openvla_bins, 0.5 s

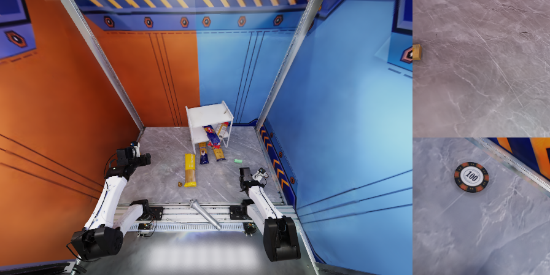R 349 302 825, 68 16 71, 58 48 -66, 70. L -410 128 785, -10 -10 99, 99 -12 9, 87. Camera 890, -1 -65 -76

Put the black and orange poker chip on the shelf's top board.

137 141 130 125 136 137 185 128 128 128 128 128 128 230
